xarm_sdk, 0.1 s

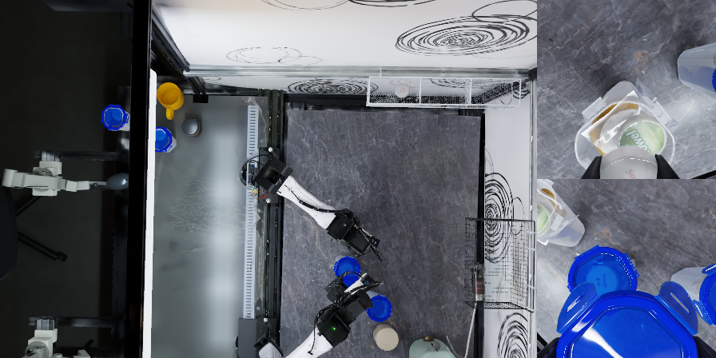R 267 -58 237, 29 30 -91, 73 -68 1, 86. L 262 125 170, 21 -10 -97, -38 -92 1, 39. Camera 23 256 2016, -1 2 -100, 100 2 -1
right.set_servo_cartesian([266.7, -57.8, 236.6, 179.6, -24.4, 47.1])
right.set_gripper_position(769)
left.set_servo_cartesian([262.5, 125.4, 170.1, 179.1, -13.7, -22.2])
left.set_gripper_position(350)

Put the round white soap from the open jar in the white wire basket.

right.set_servo_cartesian([266.7, -57.8, 236.6, 179.7, -24.3, 47.1])
right.set_gripper_position(716)
left.set_servo_cartesian([263.7, 124.7, 192.7, 178.0, -18.0, -21.9])
left.set_gripper_position(293)
